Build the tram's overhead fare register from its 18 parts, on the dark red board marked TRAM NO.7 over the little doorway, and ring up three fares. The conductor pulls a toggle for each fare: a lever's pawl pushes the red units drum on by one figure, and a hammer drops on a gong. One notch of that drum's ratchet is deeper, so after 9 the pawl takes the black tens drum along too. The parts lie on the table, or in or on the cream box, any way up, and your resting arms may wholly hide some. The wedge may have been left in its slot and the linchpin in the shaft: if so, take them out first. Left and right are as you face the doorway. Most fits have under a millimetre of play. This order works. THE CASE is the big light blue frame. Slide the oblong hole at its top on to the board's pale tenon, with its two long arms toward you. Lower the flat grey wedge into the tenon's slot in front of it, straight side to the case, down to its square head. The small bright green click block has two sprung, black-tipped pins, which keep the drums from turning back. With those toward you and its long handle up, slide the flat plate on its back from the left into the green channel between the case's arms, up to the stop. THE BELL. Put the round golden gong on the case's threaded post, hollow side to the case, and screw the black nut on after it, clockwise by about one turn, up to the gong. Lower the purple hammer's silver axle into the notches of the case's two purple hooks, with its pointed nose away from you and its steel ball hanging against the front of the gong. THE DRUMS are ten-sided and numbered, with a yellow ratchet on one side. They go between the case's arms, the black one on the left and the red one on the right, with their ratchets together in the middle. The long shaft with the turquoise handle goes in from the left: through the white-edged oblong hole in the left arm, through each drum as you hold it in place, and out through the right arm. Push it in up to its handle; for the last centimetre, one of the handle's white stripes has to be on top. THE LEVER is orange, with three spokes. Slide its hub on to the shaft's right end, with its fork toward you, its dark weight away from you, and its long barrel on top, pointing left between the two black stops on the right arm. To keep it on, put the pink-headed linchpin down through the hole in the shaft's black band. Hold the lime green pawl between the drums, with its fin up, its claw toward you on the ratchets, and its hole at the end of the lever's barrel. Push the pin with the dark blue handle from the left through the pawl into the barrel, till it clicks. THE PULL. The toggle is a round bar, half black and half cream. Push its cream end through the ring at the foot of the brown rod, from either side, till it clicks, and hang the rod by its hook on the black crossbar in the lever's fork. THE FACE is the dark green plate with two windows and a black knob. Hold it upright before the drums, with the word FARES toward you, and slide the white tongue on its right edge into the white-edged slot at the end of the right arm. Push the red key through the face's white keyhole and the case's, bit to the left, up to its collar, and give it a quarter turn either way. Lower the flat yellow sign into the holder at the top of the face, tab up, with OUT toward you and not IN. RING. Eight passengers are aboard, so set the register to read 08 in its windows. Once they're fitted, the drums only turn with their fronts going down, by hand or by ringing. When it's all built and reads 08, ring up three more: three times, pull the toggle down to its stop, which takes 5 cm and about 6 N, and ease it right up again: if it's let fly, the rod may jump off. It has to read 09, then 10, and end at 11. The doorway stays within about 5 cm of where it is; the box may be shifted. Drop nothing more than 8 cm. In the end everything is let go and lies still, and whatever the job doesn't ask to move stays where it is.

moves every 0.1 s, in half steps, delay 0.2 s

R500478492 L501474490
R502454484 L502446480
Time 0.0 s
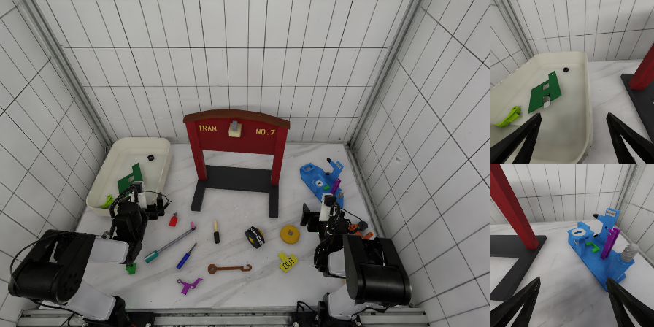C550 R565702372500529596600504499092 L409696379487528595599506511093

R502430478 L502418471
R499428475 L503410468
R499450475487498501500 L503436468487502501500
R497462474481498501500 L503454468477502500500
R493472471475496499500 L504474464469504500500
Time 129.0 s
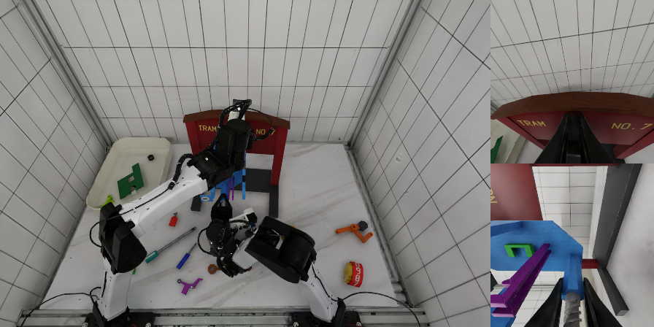C550 R480691374501502600500600498026 L491629404499515599600510499013

R506480522506508502490 L500496500
R503480526506506502490 L500496500
R498480520506504502490 L500496500
R497480512 L502496499
R492482506 L502496499
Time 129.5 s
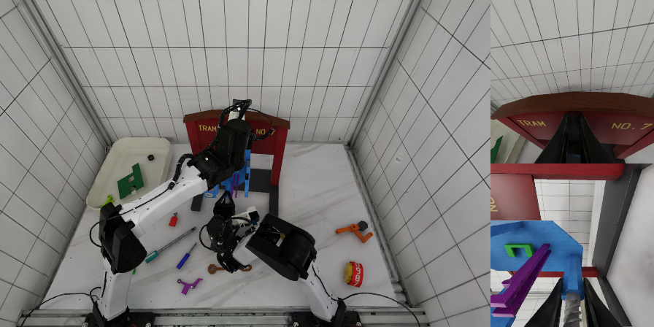C550 R483692377507503600501600497026 L491629404499515599600510499013

R492482506 L502496501
R492482506 L500496500
R492482506 L500496500
R493482504 L500496500
R493482502 L502496501
R494482500 L502496501
R494482500 L502496501
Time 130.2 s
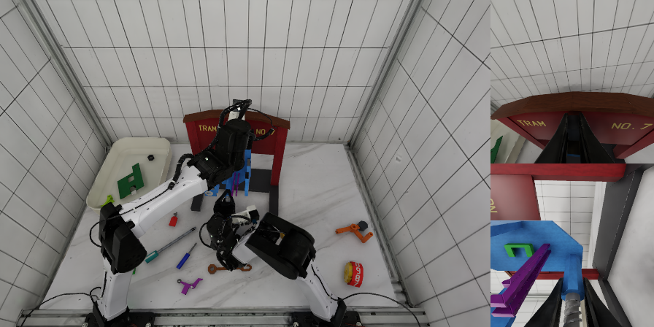C550 R484692379509502600501600497026 L491629404499515599600510499014

R492482500 L500496500
R492482500 L500496500
R494482500 L502496499
R496482501 L502496499
R496482501 L502496501
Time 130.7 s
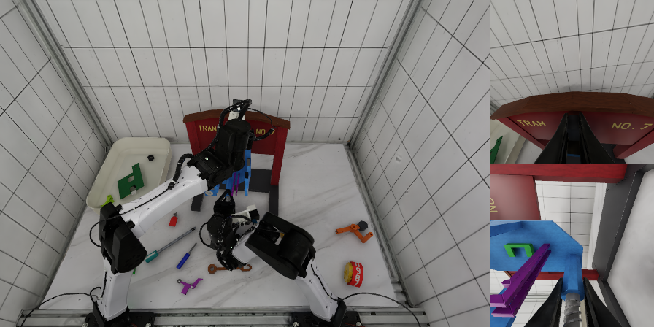C550 R484692379509502600502600497026 L491629404499515599600510499014

R496484501 L500496500
R498484501 L500496500
R498484501 L500496500
R498484501 L500496500
R496484501 L502496501
R498484501 L502496499
R498484501 L502496501
R498484501 L500496500
R498486501 L500496500
R498486501 L500496500
R498486501 L500496500
R496486501 L500496500
R496486501 L502496499
R498486501 L502496499
R498486501 L500496500
R498486501 L500496500
R498488501 L500496500
R498488501 L500496500
R500488500 L500496500
R500488500 L500496500
R500488500 L502496499
R500488500 L502496501
R500488500 L500496500
R500488500 L500496500
R500488500 L500496500
R504502499 L500496500
R511516499 L500496500
R504518487502500499490 L502496499
R495520472502498494490 L502496499
R489524466499496487490 L500496500
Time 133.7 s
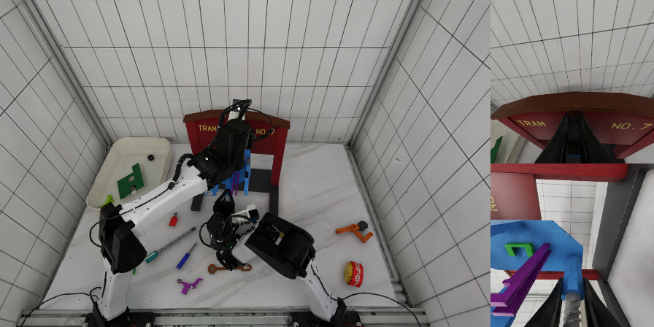C550 R484691379509502600503600498025 L491629404499515599600510499014

R480526461499494483490 L500496500
R469530454496490476490 L500496500
R458536451495488472490 L500496500
R447540437495484474490 L500496500
R437546428494482476490 L500496500
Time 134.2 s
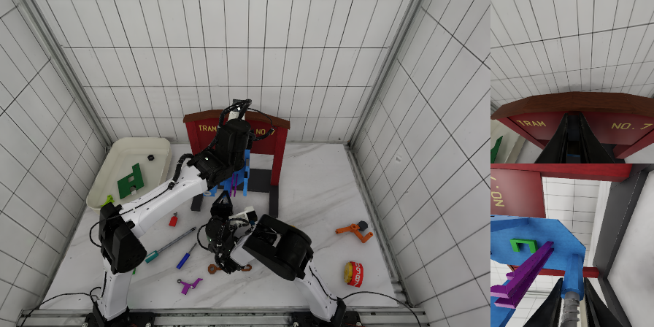C550 R482690376508500600506600500027 L491629404499515599600510499014

R449552423492484483490 L500496500
R463560423491488489490 L500496500
R483568433488492492490 L500496500
R494570440488494499490 L500496500
R510576451487498501490 L500496500
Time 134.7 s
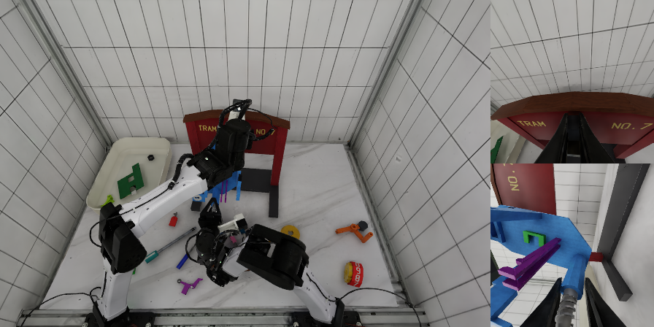C550 R473687367503497600505600503031 L491629404499515599599510499014

R524580459485502500490 L500496500
R533582457484504504490 L500496500
R538582454484506506490 L500496500
R548582453483508508490 L500496500
R559586458484512506472 L500496500
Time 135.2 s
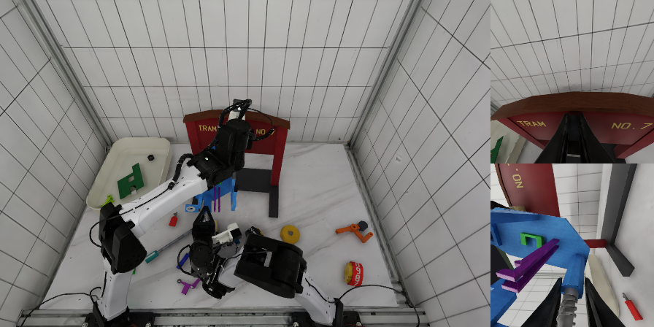C550 R467684357497495600491599505029 L491629404499515599599510499014

R576584473484516504472 L500496500
R588580489484518504473 L500496500
R599574503486520504490 L500496500
R603564510488522507490 L500496500
R603552516489522511490 L500496500
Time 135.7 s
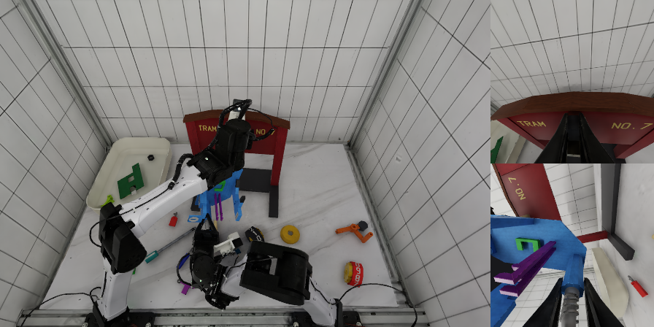C550 R468682350495495600475597503027 L491629404499515599599510499014

R606542521489524516490 L500496500
R609532526492526523490
R616522530494528529490 L500496500
R621508542497532534490 L500496500
R625494549498534539490
